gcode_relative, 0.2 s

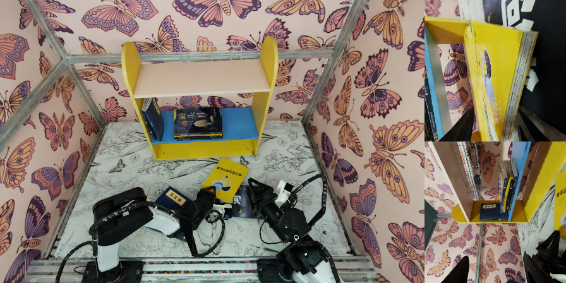R 213 -177 229, 87 50 0, 0 0 -100, 60. L 281 -46 41, 81 -39 -43, -41 16 -90, 50. Camera -130 -55 882, 64 0 -77, -1 -100 -1

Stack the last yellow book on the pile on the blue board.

T2 G91 G1 X8.0 Y-2.4 Z0.9 A0.0 B-0.1 C0.2 S50.5
